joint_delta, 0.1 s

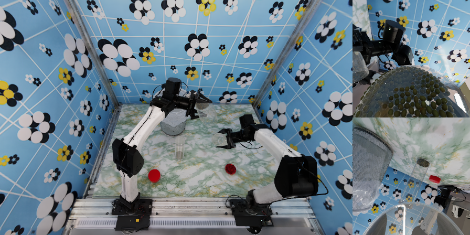R joints 3 87 63 -50 -56 81, 297 -150 171, 11 83 -54, -91 -13 -39, 64. L joints -30 109 115 -28 69 -79, 336 -61 395, -16 -98 -15, 16 -17 97, 74. Camera -118 77 881, 64 0 -77, 0 -100 0

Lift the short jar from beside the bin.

R500456485396424569459 L500500500500500500459
